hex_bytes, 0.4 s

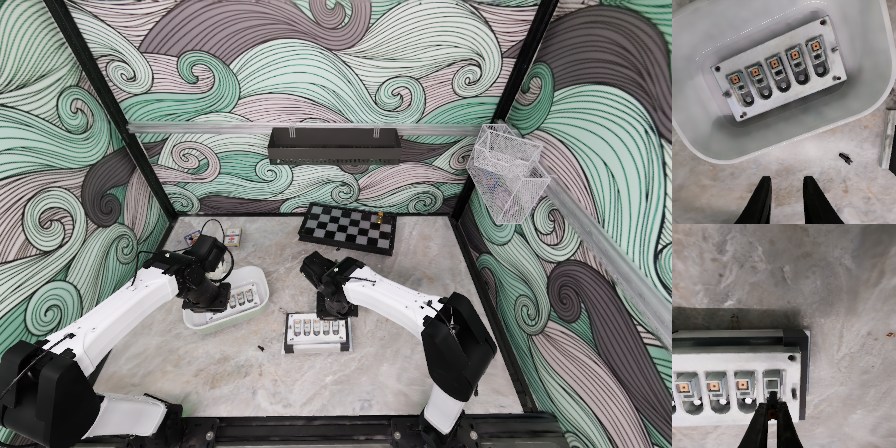R 8 742 382, -2 98 22, 100 1 3, 7. L -301 712 384, -1 98 20, 100 0 1, 23. Camera 854, 1 72 69, 100 -1 0

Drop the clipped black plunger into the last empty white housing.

7E47F987B8047F77FBFFF800800800800800800BF7
